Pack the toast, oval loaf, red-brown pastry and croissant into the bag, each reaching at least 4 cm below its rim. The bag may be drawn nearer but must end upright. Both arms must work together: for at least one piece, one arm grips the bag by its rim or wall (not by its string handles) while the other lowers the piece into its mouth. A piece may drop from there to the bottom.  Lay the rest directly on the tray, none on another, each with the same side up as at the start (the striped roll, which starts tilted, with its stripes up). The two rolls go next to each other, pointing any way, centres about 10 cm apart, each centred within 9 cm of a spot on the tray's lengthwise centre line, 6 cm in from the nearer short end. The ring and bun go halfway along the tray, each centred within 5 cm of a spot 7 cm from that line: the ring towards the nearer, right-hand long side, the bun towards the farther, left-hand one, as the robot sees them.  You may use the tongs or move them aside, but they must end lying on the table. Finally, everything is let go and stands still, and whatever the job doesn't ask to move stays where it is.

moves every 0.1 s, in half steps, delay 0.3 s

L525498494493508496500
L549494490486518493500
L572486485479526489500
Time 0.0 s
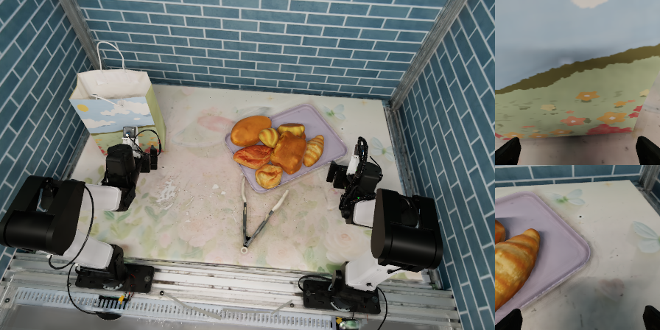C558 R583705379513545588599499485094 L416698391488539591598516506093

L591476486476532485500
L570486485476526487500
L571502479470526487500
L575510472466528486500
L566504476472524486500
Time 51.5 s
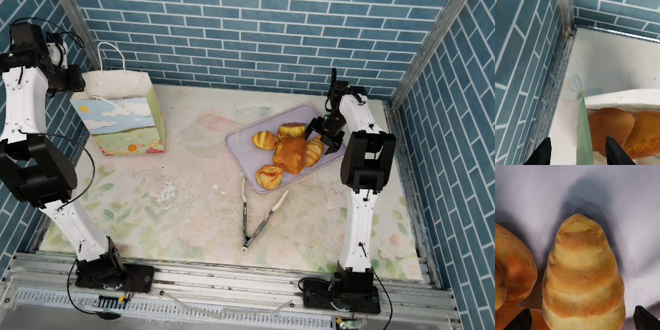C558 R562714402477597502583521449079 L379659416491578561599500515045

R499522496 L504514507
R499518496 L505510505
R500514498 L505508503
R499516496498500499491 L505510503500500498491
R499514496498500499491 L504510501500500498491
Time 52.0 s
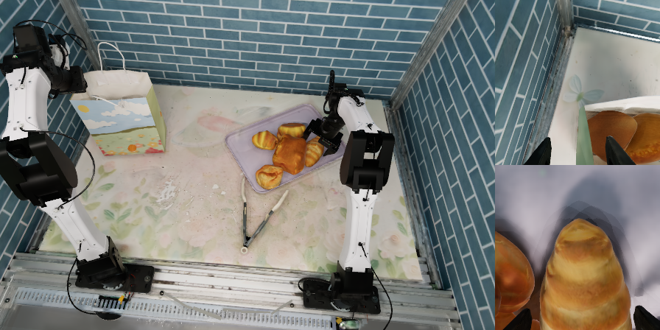C558 R561716402477597503583521449079 L379660417491578561599500515045

R499514496498500499482 L504510501500500498482
R501510496500500498482 L504506501500500500482
R501506498500500498482 L502500501500500500482
R501502498500500498482 L500496500500500500485
R501498498500500498491 L498496499500500500488
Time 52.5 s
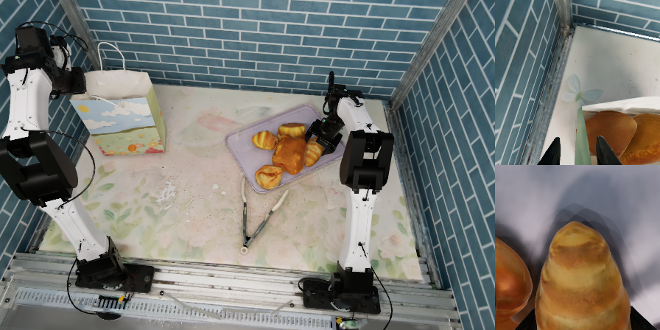C558 R561718402477597502583521449058 L379662417491579561599500515021

R501498498500500498491 L498496499500500500492
R501498498500500498491 L498496499500500500496
hold
hold
hold
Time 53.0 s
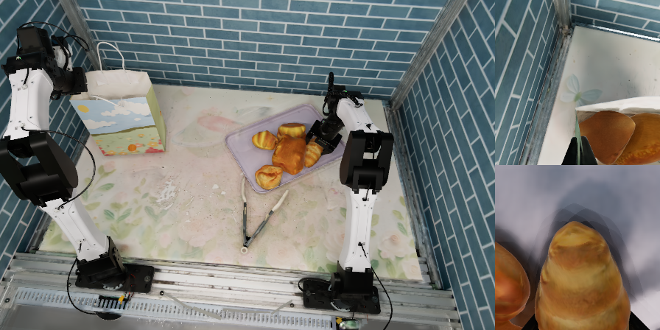C558 R561718402477597502583520449057 L380662417492579561599499514004

hold
hold
hold
hold
hold
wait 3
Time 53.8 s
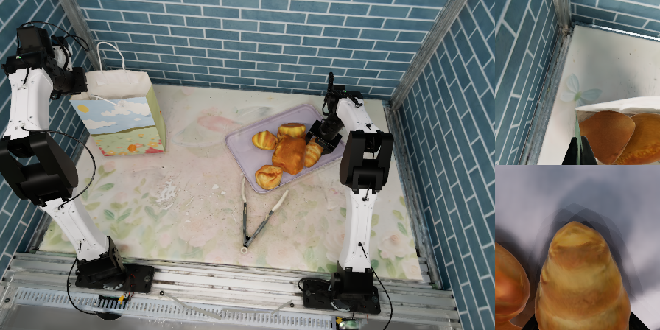C558 R561718402478597502583520449057 L380662417492579561599499515004

R516486490 L514486490502502501496
R535476483 L528474481502504501496
R543454465 L547472466502510501496
R544434450 L564472450500516502496
R539432456 L556474452502514501496
R531418468510498500490 L560476449504516501496
R525412476515494501490 L566484447504520499496
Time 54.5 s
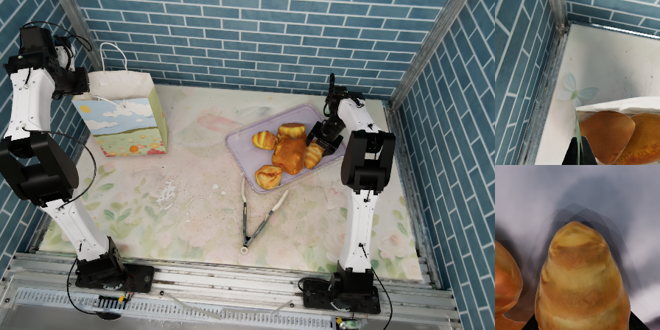C558 R563717397478597500583519448057 L384662415494580560599499511004

R520410479518494500490 L573490444504522499496
R518396488527490500490 L582484446506526499496
R515388492533488498490 L582482446506526501496
R511382495537486499490 L582484446508528500496
R511408502531490501490 L558488459506520499496
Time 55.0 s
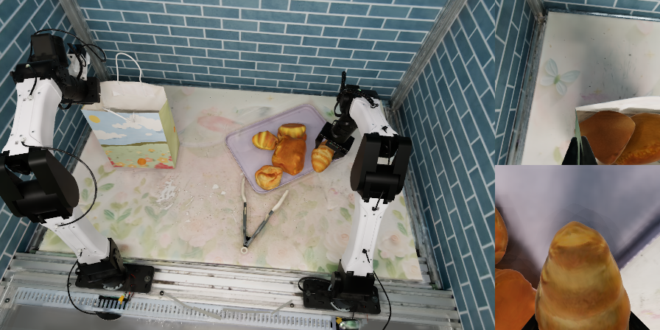C558 R566705390479598502585519450057 L397661405501581559600500500004

R509408504531488501490 L556490460506520499496
R507408504533488500490 L560492459506520499496
R505396503535486500490 L571498446504524499496
R503404503533488502490 L561492455506520499496
R503396505535486502490 L560490457506520499496
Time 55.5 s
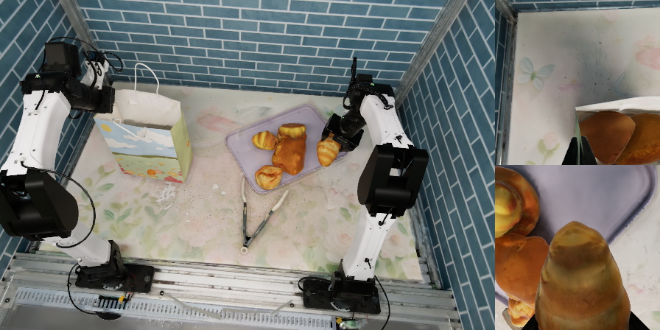C558 R567690387480597514588524459057 L409660397508580559599500486004

R503392503537486501490 L561494453503520497496
R502384501540484503490 L569502446501522498496
R501394506538488503490 L559500453501518498496
R499386504540486503490 L553500454500518498496
R495382505542484502490 L549502455500516498496
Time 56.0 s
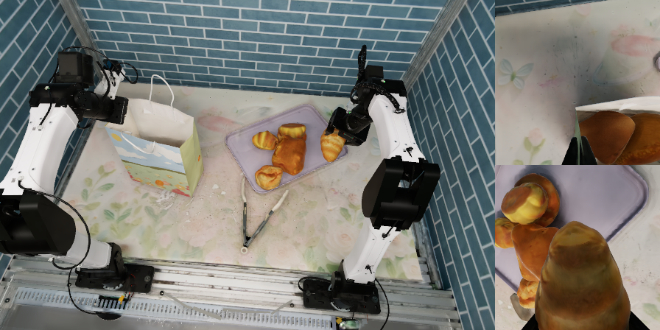C558 R566676384480595526591528469057 L422658389516579559596501473004

R493370504546482501490 L556506450500518498496
R495382505541486500490 L545508454498514499496
R487382499542486502490 L538506460500512498496
R478384493540484503490 L531508466500508498496
R468380487542480502490 L532512463498508499496
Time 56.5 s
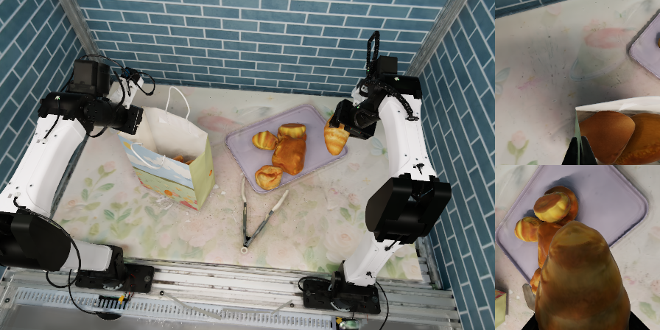C558 R565662382478590538593531480057 L434658382524579557592501460004

R471388492539482501490 L527508469500506498496
R460390487539482501490 L521514475
R450394481538482503490 L515522476
R444394474538482503490 L517526477500498500497
R457404482534484504490 L515518486
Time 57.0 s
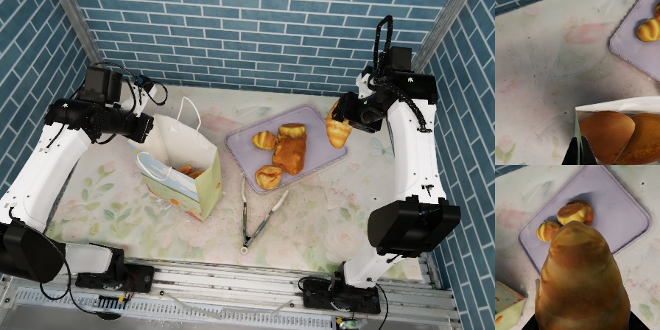C558 R561649378476584548594533490057 L440659377528579554589500454004

R454410478532486505490 L505506495505496497496
R445416476530488505490 L500502500505494497496
R433416469530486505490 L496502501504494499496
R449422475528492506490 L498502500504496499496
R455432474524496505490
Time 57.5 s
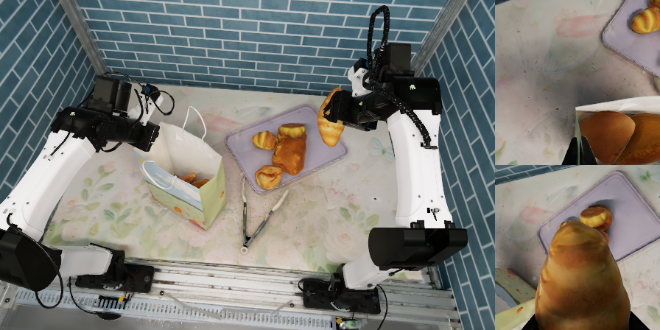C558 R551639371470580553594533503057 L443662374529580553588500453004

R449440475522498505490
R435444468520496506490
R451446477520498506490
R454452478518500508490
R449458477516502508490
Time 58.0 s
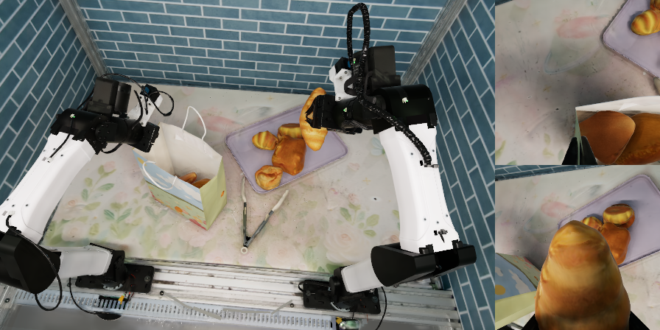C558 R537633363465576554593533514057 L443662373528579554589500454004

R433460471514500509490
R448456482516502508490
R453456484515504511490
R449458483515506511490
R436460474513504511490
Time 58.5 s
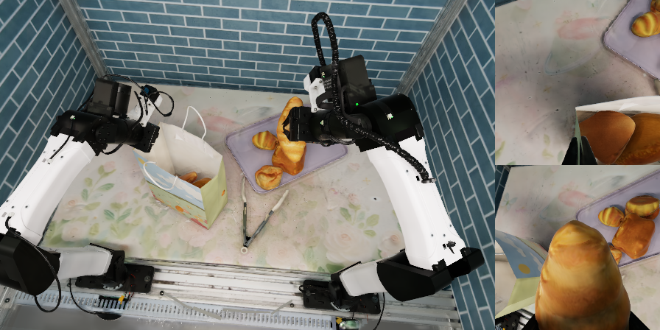C558 R524632353462576552592533520057 L443662374528579555589500454004

R446460482513502513490
R450460487513506513490
R443460487513506513490
R427462480512504514490
R438462490512504514490
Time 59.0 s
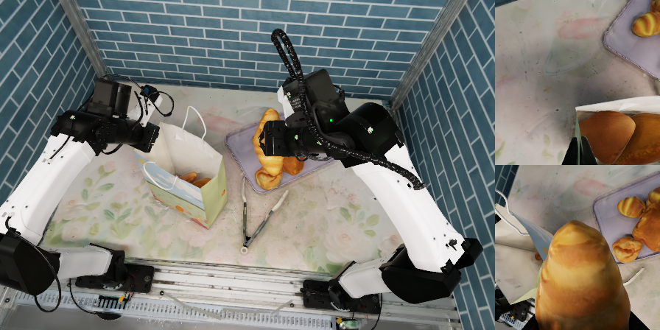C558 R513632346461577551592532523057 L443662374528579555589500454004

R438462498512506514490
R434462497512504516490
R417460489512500516490
R432460498512502516490
R428460507514500517490
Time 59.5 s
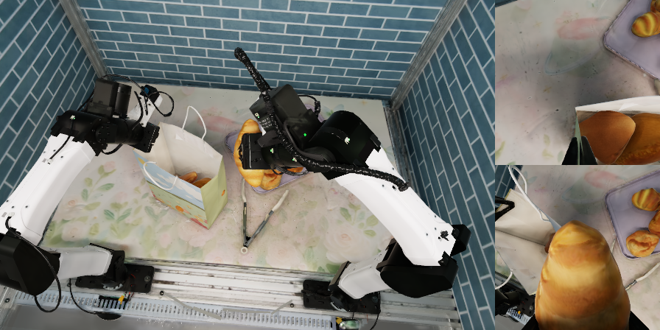C558 R500633338460577549591531527057 L443662374528579555589500454004

R423464512516500517490
R406462510519494518490
R415458514517496521490
R419460538521494520490
R419458558525492521490
